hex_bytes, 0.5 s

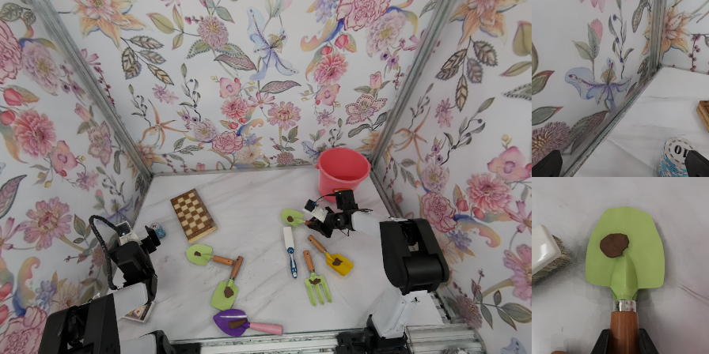R 159 787 464, -60 72 35, 46 -4 89, 22. L -488 689 370, -60 20 77, 80 8 60, 94. Camera 822, -2 73 68, 100 3 0

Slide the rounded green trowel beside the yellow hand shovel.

5B07BC5846E37CC8F3FFF800800800800800800000
